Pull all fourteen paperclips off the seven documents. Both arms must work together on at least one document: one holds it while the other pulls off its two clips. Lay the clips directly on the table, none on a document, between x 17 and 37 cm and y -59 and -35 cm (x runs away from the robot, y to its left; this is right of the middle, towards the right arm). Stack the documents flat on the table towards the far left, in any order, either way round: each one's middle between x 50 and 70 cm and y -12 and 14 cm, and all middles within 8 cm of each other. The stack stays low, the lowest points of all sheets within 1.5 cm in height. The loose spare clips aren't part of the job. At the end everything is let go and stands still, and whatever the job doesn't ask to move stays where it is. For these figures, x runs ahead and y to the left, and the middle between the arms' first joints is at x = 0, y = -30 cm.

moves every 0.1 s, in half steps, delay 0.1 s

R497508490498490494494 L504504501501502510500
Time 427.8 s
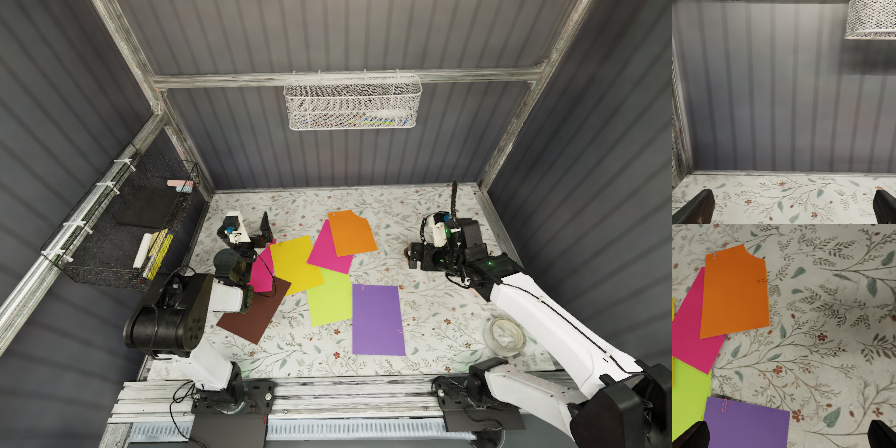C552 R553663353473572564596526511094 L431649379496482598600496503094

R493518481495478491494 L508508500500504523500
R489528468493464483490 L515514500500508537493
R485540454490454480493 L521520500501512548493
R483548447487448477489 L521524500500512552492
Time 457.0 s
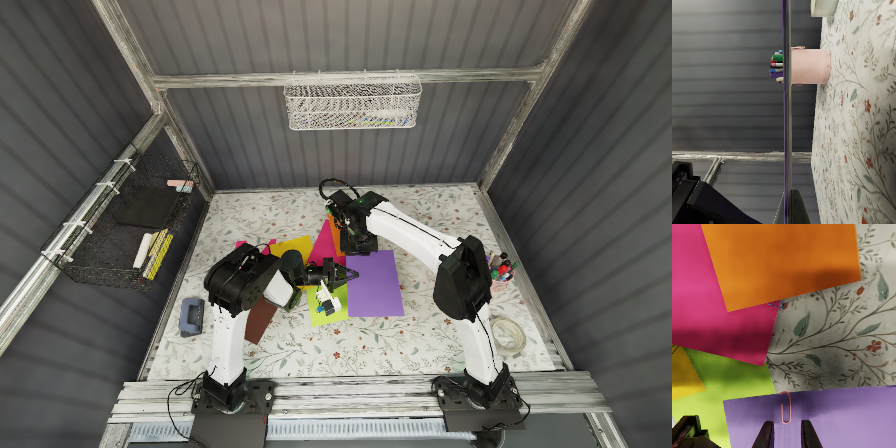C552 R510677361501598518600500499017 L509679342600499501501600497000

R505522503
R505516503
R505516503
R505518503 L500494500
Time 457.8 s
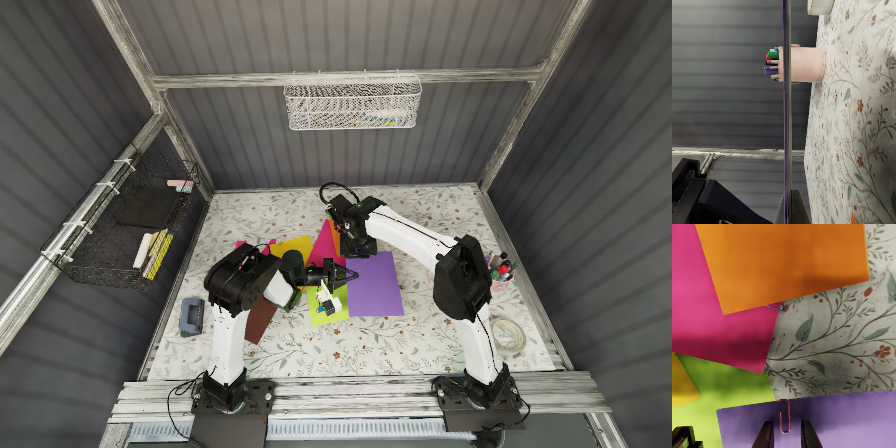C552 R509680361500598519600500499017 L509681342600501503500600493000

R506512500 L502488499509502495500
R506512500501502502495 L502488499509502495500
R508512500501502502495 L502486499510502497500
R508510500500502500494 L502486499510502497500
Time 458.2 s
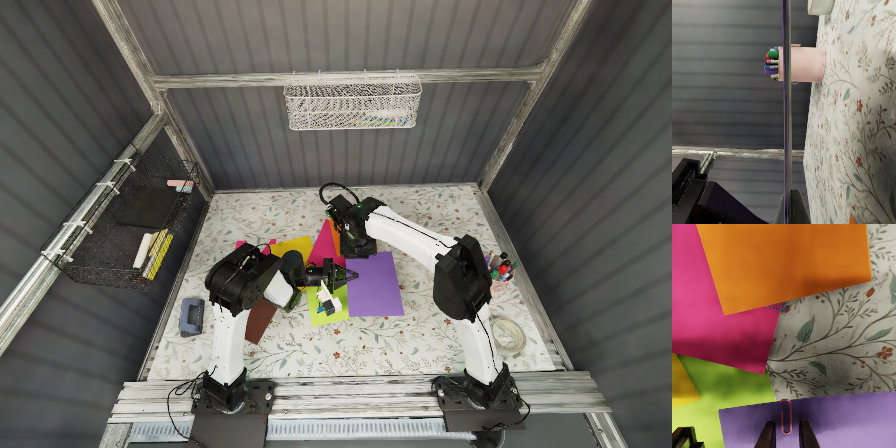C552 R509681361500598519600500499014 L509681342600500503500600493000

R510508499500502500495 L502486499510502497500
R510508497 L502486499510502497500
R509508495 L502486499508502498500
R506508498 L500486500508502498500
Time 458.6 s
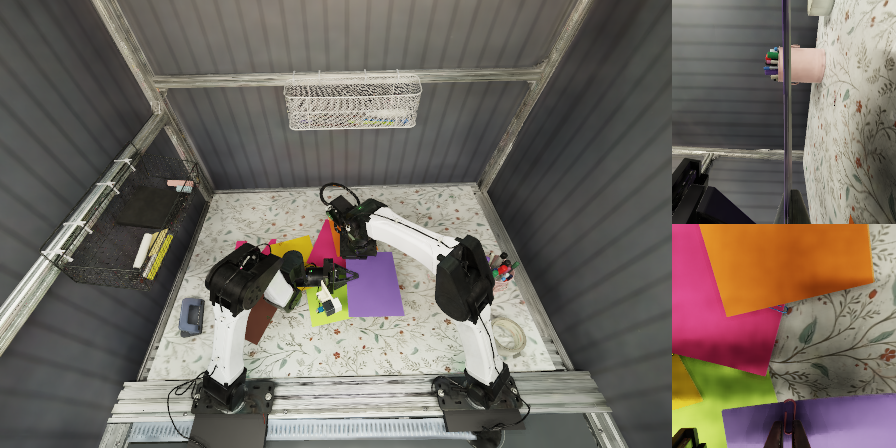C552 R509681361499598521600502499007 L509681342600500502500600492000

R506508498 L500486500508502498500
R506508498 L501488502508502498500
R506508498498500499495 L501486502508502498500
R504506499498500499495 L501486502507500496500
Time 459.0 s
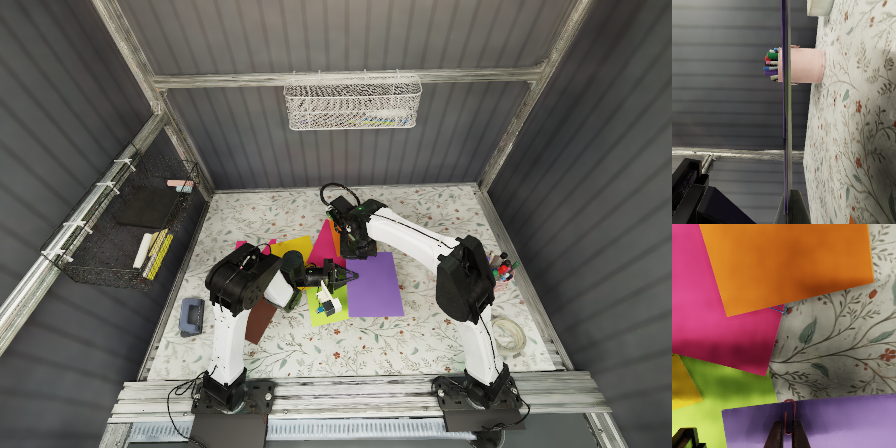C552 R509681361498598521600502499007 L509682342600500502500600493000

R504506499498500499495 L501486502505500496500
R506506498 L501486502505500496500
R506506498 L501486502505500496500
R506506498 L501486502505500496500
R506506498 L501486502505500496500
R504506499 L501486502505500496500
R504506499 L501488502505500496500
R504506499 L501488502505500496500
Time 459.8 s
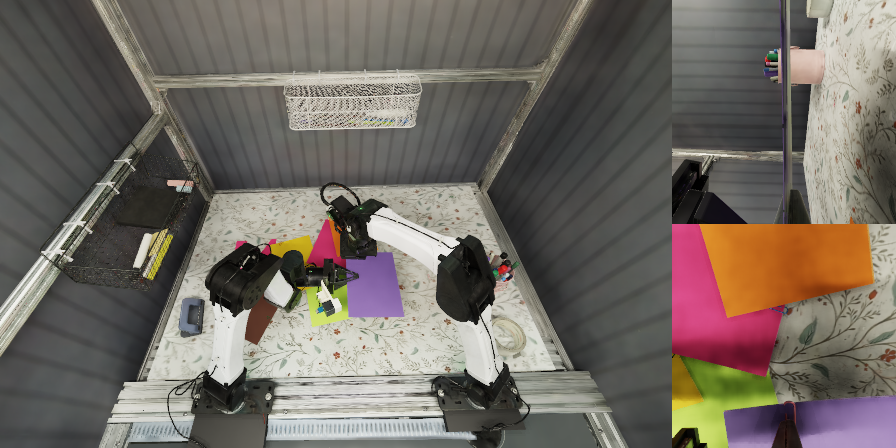C552 R509681361498598521600502499000 L509682342600500502500600493000

R503506497 L501488502505500496500
R503506497 L501488502506500498500
R503506497 L501488502508500498500
R503506497 L500490500508500498500
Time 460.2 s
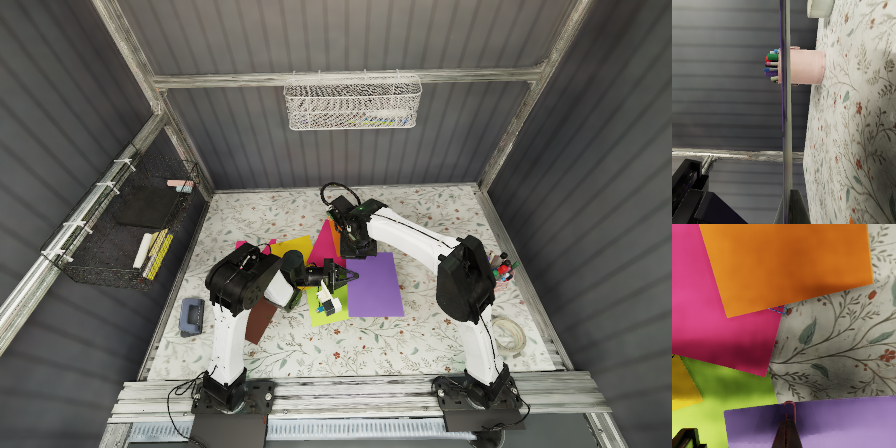C552 R509681361498598521600502499000 L509681342600500502500600493000

R503506497 L500490500508500498500
R503508497 L500490500508500498500
R503508497 L500490500506500498500
R503508497 L500490500506500498500
R503508497 L500492500506500498500
R503510497 L500494500
R503512497 L500494500
R503512497495500497500 L500494500
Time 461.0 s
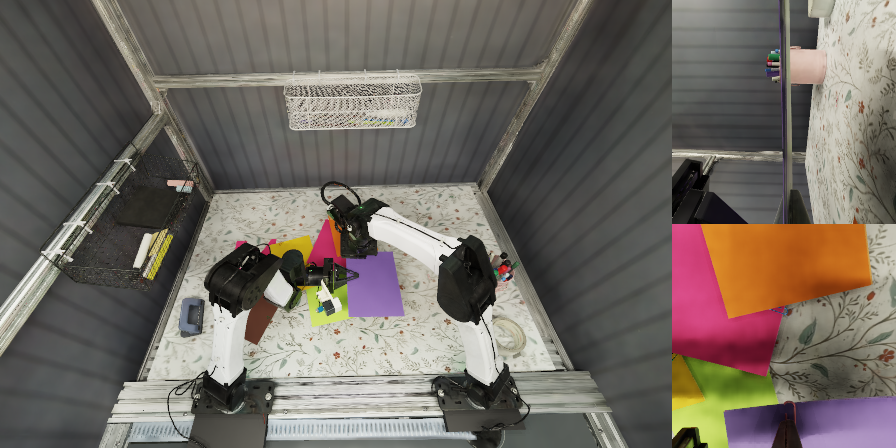C552 R509680361498598522600503499000 L509681342600500502500600494000

R503512497495500497500 L500494500
R503512497495500497500 L500494500
R503512497 L500494500
R503512497495500497500 L500494500
R503512497 L500496500
R503512497 L500496500
R503512497495500497500 L500494500
R503508497495500497517 L500494500
R503502497495500497517 L500494500
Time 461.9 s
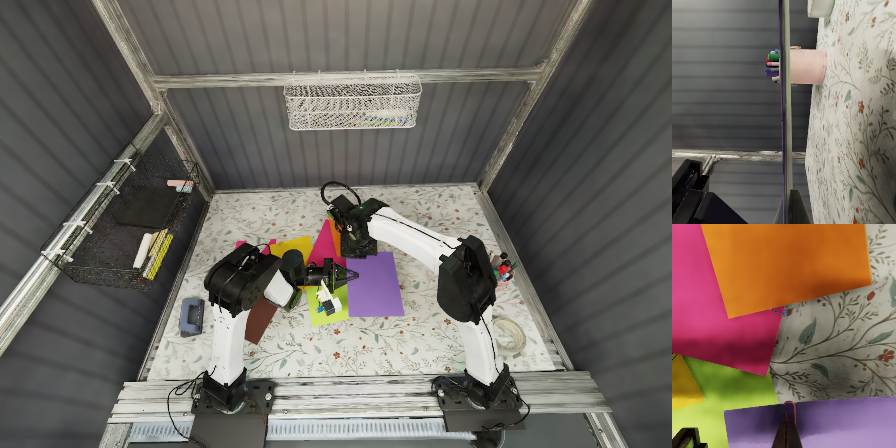C552 R509680361498598522600503499002 L509681342600500501500600494000

R503506495495500497512 L500494500
R509512493494500493500 L499498502
R509518493494500493500
R509524493494500493500
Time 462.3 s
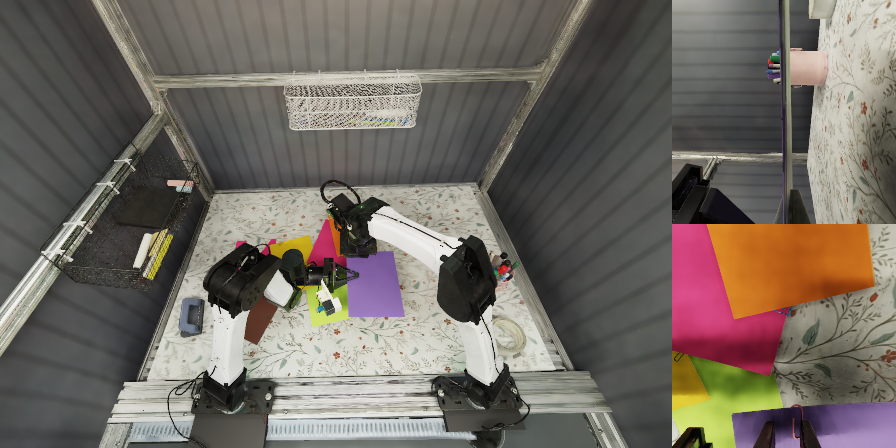C552 R508679362497598522600504499016 L510680342600500501500600495000

R509526493494500493500
R509530493494500493500
R509528493494500493500
R509528493494500493500
R509526493494500493500
R509524493494500493500
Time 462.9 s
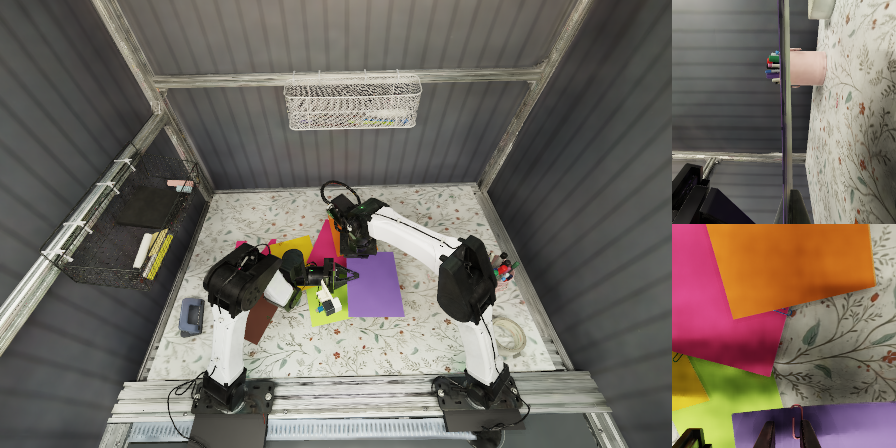C552 R508680362497597522600504499016 L510680342600500501500600494000

R509524493494500493500
R509524493494500493500
R509524493494500493500
R509524493494500493500
R509524493494500493500
R509524493494500493500
R509524493494500493500 L500496500
R509524493494500493500 L500496500
R509524493494500493500 L500496500
R509514493494500493500 L500496500
R511502493494500493500 L500496500
R513502494494500493500 L500496500
R515502494494500493500 L500496500
R515510494494500493500
R515514494494500493500
R515520494494500493500
R515524494494500493500
R514526492494500493500
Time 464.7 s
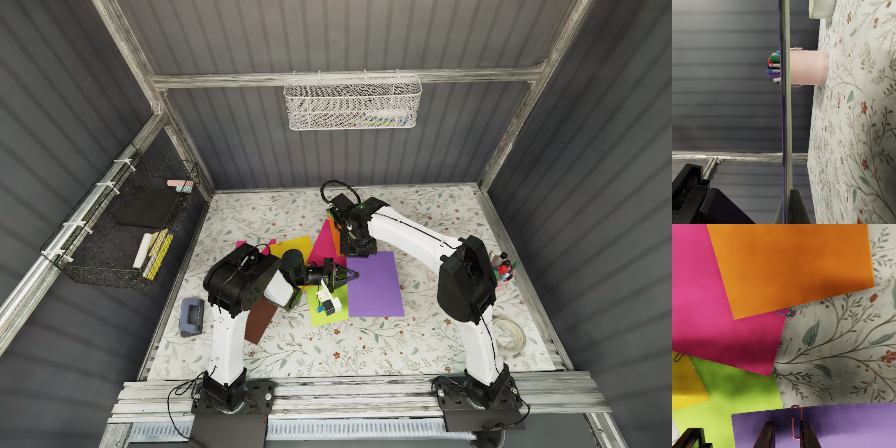C552 R508679362497597522600504499016 L510680342600500501500600495000

R514526492494500493500 L500496500
R515524494494500493500 L500494500
R515522494494500493500 L498492501
R514520492492500494495 L500492500
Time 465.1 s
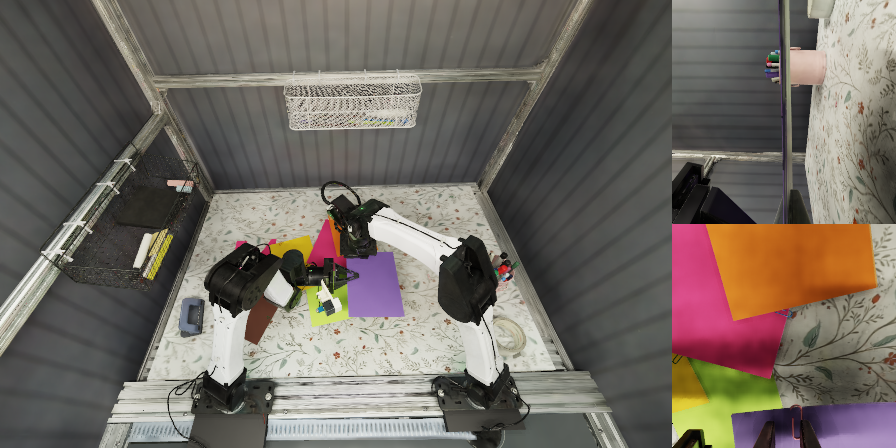C552 R508680362496597523600504499016 L510681342600500501500600494000

R514520492492500494495 L500492500
R514520492492500492494 L499492498
R512520491492500494495 L499492498
R511520489492500494500 L499492498
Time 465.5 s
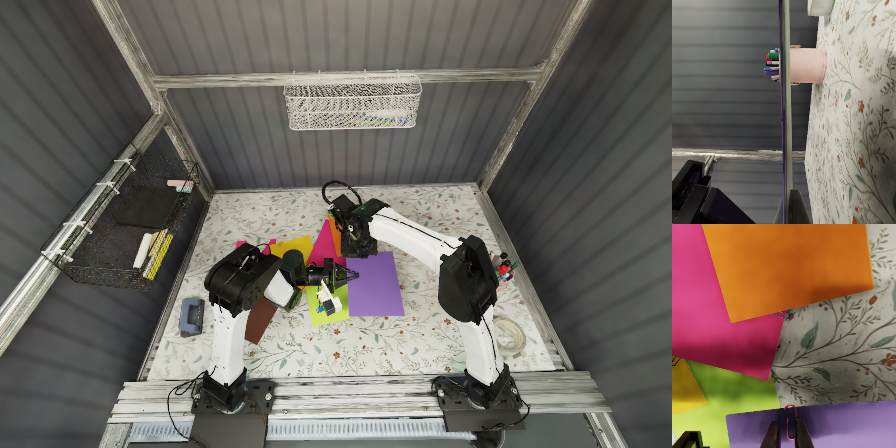C552 R509680362497597523600504498008 L510681343600500502500600494000

R508520490492498494500 L501492496
R508520490492498494500 L499492498
R508520490492498494500 L499492498
R508518490492498494495 L499492498
R508518490492498494495 L501492496
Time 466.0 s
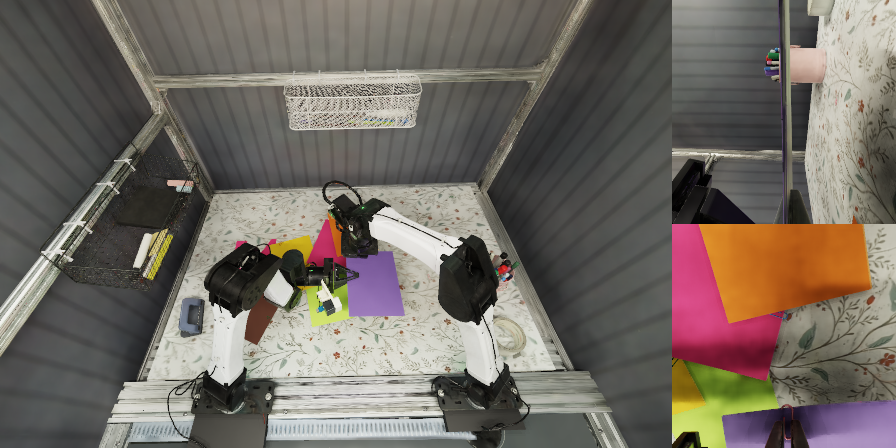C552 R509680362497597523600504498006 L510681343600500502500600494000

R508518490492498494495 L501492496
R508518490492498494506 L499492498
R508518490492498494500 L499492498
R508518490492498494500 L499492498
R508518490492498494500 L501492498
R508518490492498494500 L501492498
R506518490492498494500 L501492498
R508518490492498494500 L499492498
R506518490492498494500 L500492500
R506518490492498494500 L500492500
R506518490495498495500 L500492500
R506518490495498495500 L500492500
R506518490495498495500 L500492500
R506518492494498493500 L500492500
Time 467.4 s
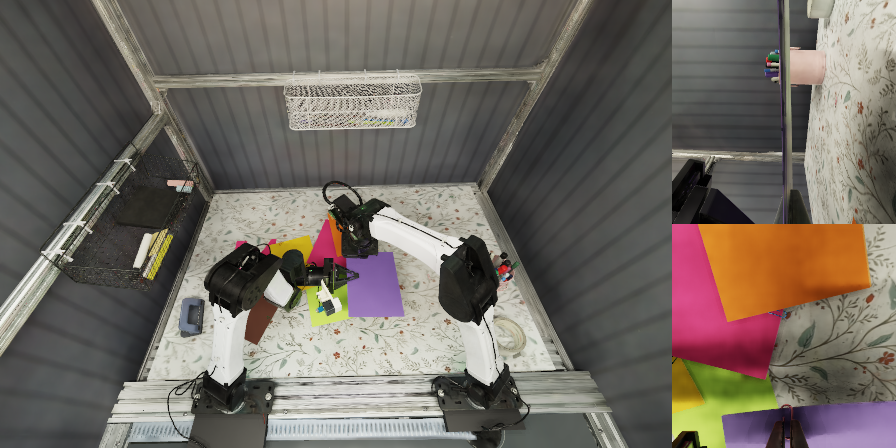C552 R510680362497597522600504498005 L509681342600500501500600494000

R506518492494498493500 L500492500
R505518505495498495500 L500492500
R505518519495498495500 L501492502
R505518534494498493500 L501492502
R506520546495500495500 L501494502
R512522559496500495500 L502494499
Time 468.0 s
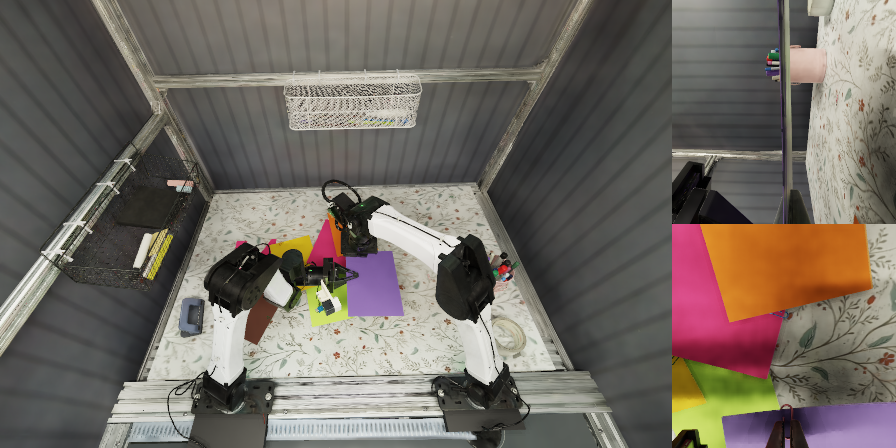C552 R509680363497598520600503499005 L509681343600500503500600494000

R520522571 L504494493
R549522565500498494500 L504494491
R572526544498490494500 L504496493
R573514524498488494500 L501518502486496504500
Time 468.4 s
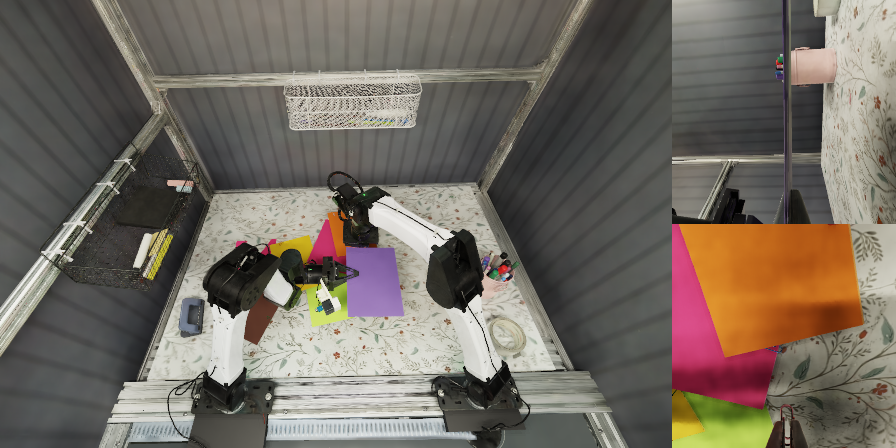C552 R513683373499598519600502496005 L510676341600496498504600506000

R566490515502482499500 L495548518470488510500
R557462520510480508500 L492562523461486515500
R558448521513478511500 L493568521457488516500
R536442525516480514500 L495568514459492515500
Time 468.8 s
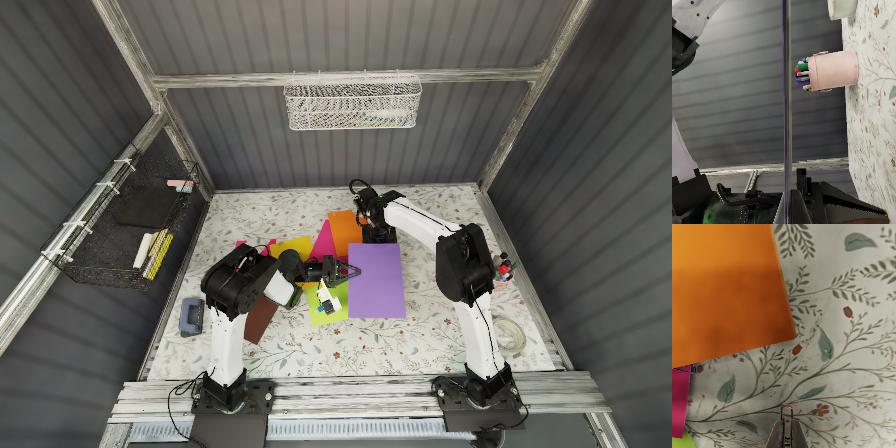C552 R529691373505599512600495500005 L511671341600492496509599514000

R540450524516480512500 L474564509461490517500
R545454514514478513500 L450558507463490516500
R553450510514478513500 L435550505467490515500
R551448496516480514500 L422538509469488515500
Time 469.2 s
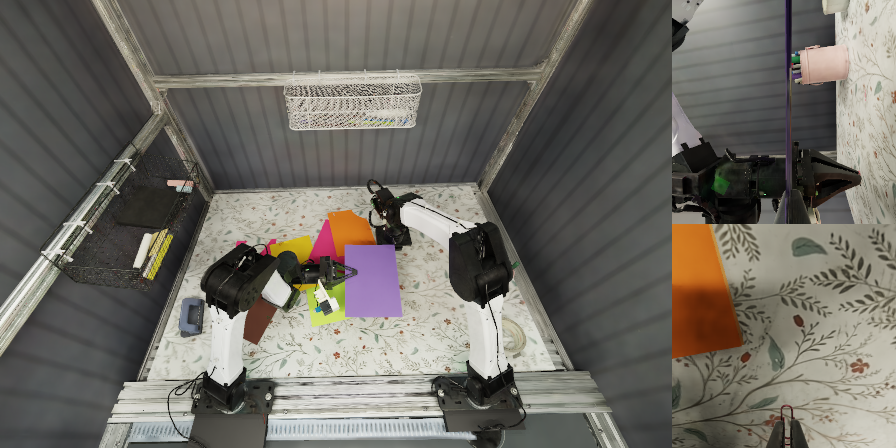C552 R540694373504599512600495505005 L507674342600494501506599510000

R539450483518482514500 L415530507470488512500
R526458472518482514500 L417526500472490512500
R515478471518482514500 L424514502480492510500
R509498466516482512500 L427506507484490509500
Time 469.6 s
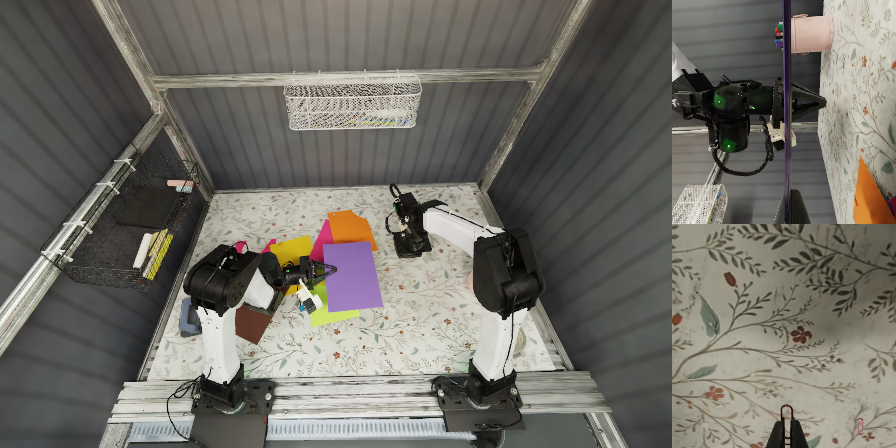C552 R551693366502599512599497510005 L492677346599497515502600503000

R502496477516486512500 L443508505484492509500
R501492487518484512500 L448516514481486507500
R498490499520482513500 L449520524479478508500
R493484506520484511500 L462522521479482508500
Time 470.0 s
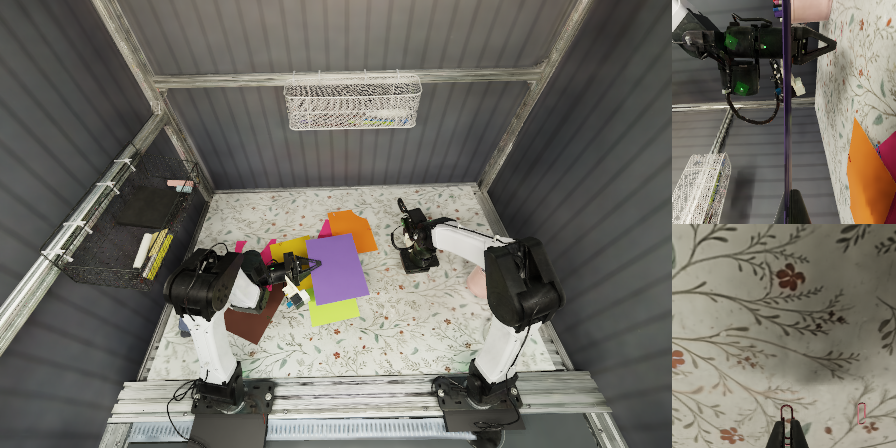C552 R556699356501599511599497515005 L481676351597499526500600503000

R490486509517484510500 L458522534479476508500
R487484514518484512500 L458522543479470508500
R485482514515486510500 L464522537479476506500
R487484514515488510500 L460520544481472505500
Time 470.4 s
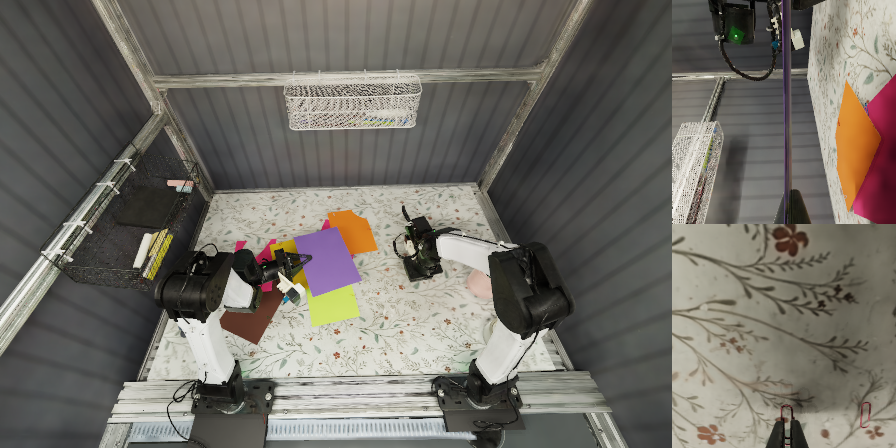C552 R558702352500599512598498520005 L473677357591502541498600499000

R486486516515488510500 L456518551481468505500
R486484516515490510500 L464516543483474505500
R484488519513492509500 L458516551483470505500
R484498519510494508500 L455518556481468505500
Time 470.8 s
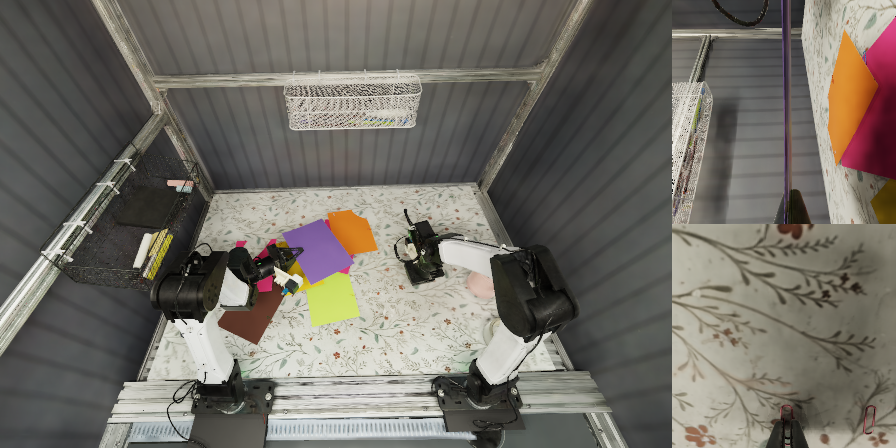C552 R558704352498599514597498523005 L467678365583505556497600495000

R484498517508494508500 L463516545483474505500
R485498514507494509500 L457520549481470505500
R487496512506494507500 L454522552479466506500
R486496510504496507500 L464522543480472503500
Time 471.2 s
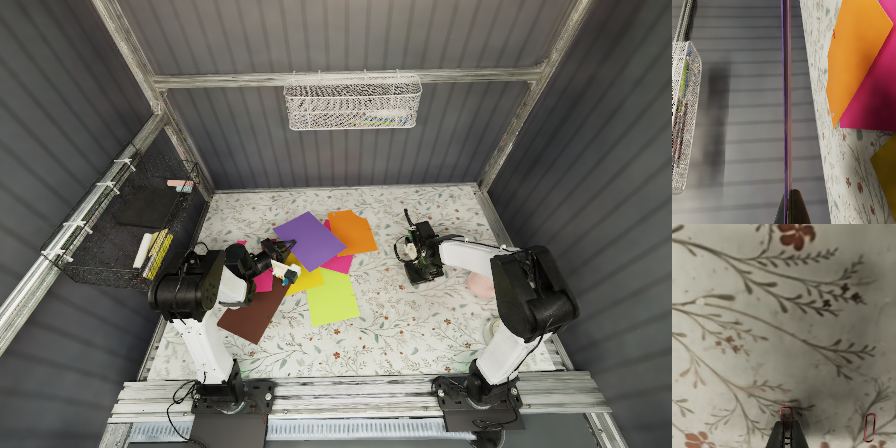C552 R558704353497599517597499524005 L460679373572508569496600493000

R488496509504496505500 L457522549480470503500
R488496508504496505500 L450526553478466504500
R488496508504496505500 L460526544478472504500
R489496505502496506500 L455532548476468502500
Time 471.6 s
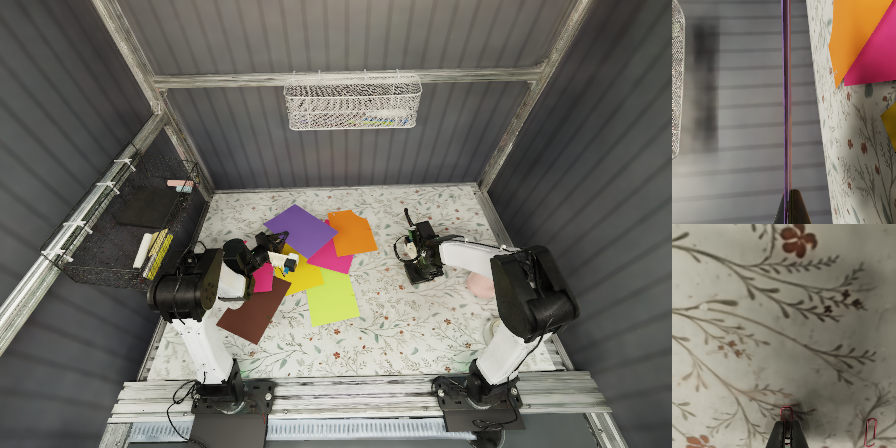C552 R558704353496598518597499524005 L453678382559509580496600492000

R491496505 L452540551474466503500
R495496504 L462538542476472502500
R497496503 L455544548476468502500
R499496504 L450550551474464503500
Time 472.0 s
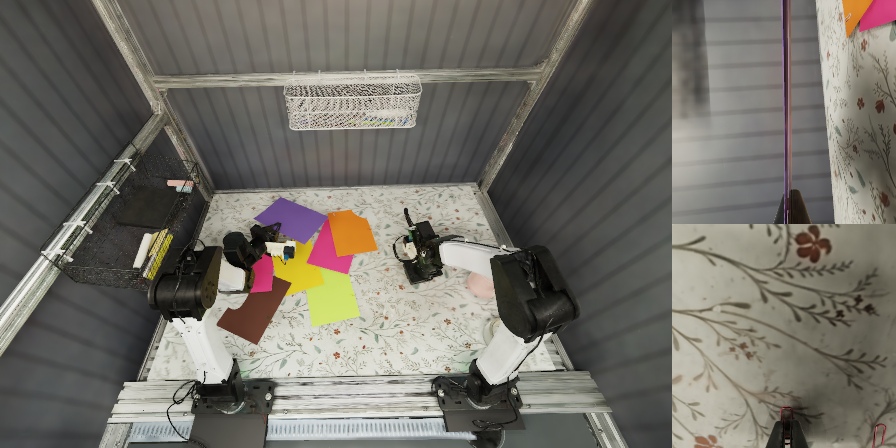C552 R556704353494598518597501526005 L446677390544511589496599490000

R499496504 L460548542473472501500
R499496504 L456544545474468503500
R499496504 L453544548474466503500
R501496504 L461546540476472502500
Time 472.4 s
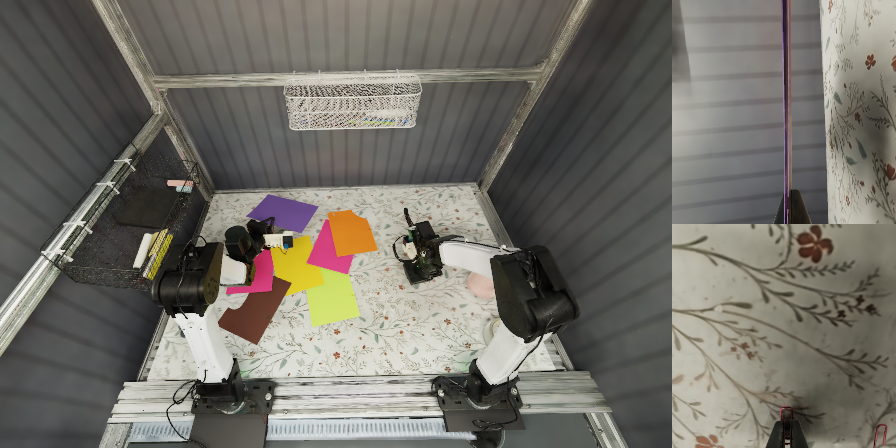C552 R556704353494598518597502526005 L438679398527514595497599486000

R501496504 L462556535473472501500
R501496504 L464564528473474501500
R501496504 L475558521475480501500
L481560514477484500500
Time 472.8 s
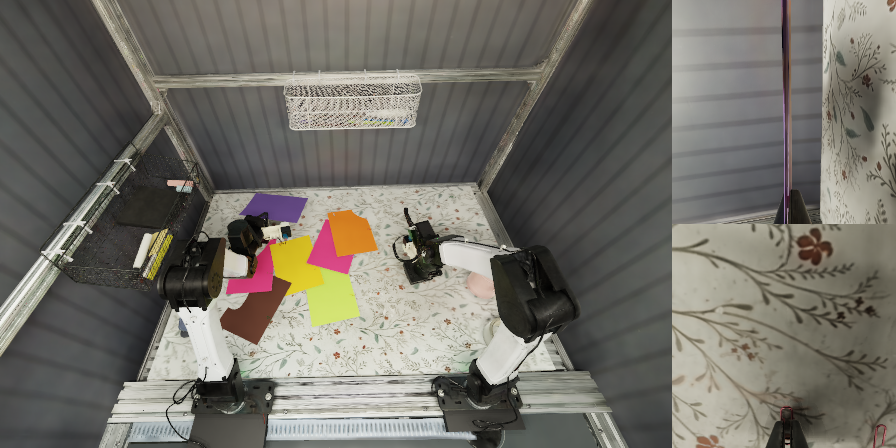C552 R556704354494598518597502526005 L431682405511517598499598483000

L485560506477490500500
L487560506477492500500
L491558505479494500500
L492552502481496499500
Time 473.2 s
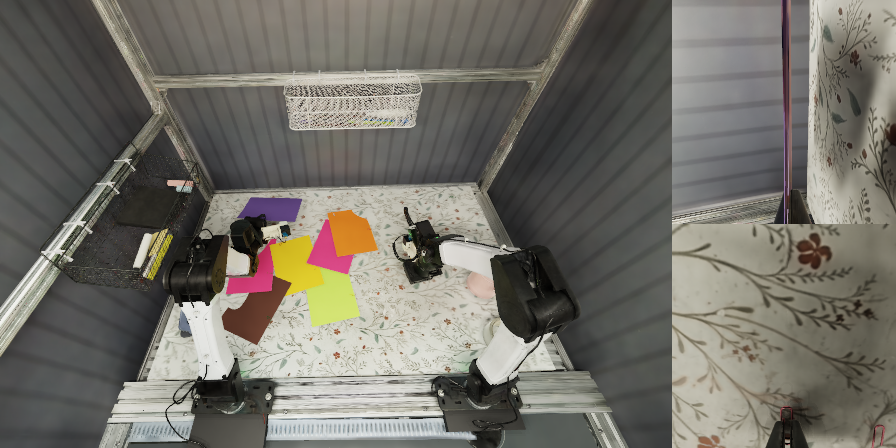C552 R556704354494598518597502526005 L427687407503521598500598479000

L494548502481498499500
L496542499484500500500
L496538501485500500500
L498540501485500500500
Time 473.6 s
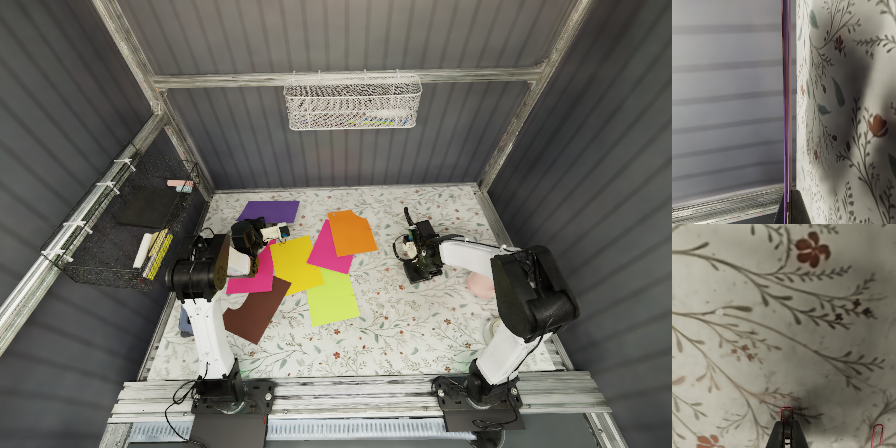C552 R556704354494598518597502526005 L425690407499523597501597477000

L501536502485500500500
L504528501487502499500
L507520502487504499500
L509520502487504499500
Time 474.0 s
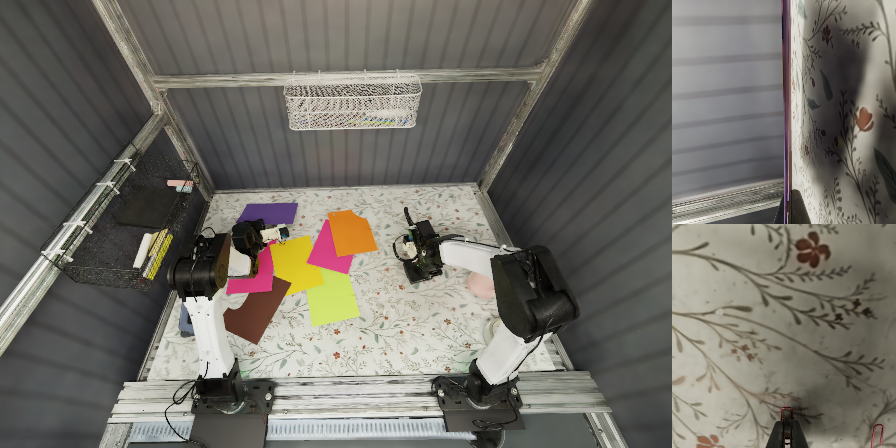C552 R556704354494598518597502526005 L424693407497525597502597475000

L509520502487506499500
L508522500487506499500
L510524497487504499500
L509524495487504499500
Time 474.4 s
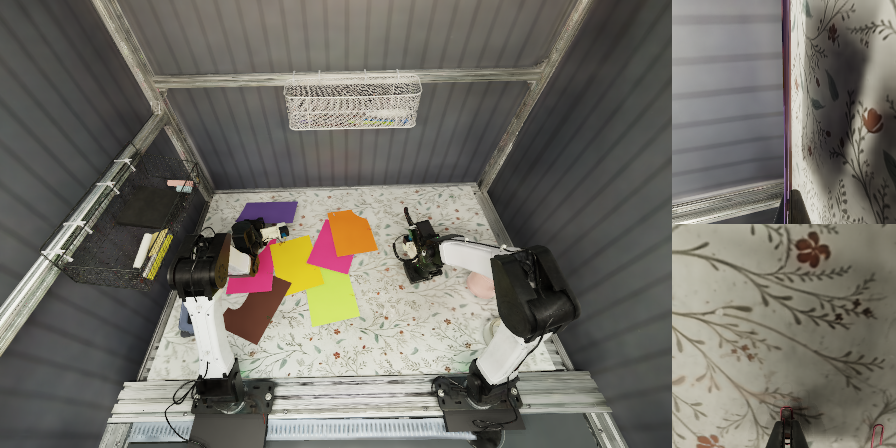C552 R556704354494598518597502526005 L423692408497525597502597475000

L507522494489504499500
L507514496494504500500
L506506498
L504502499
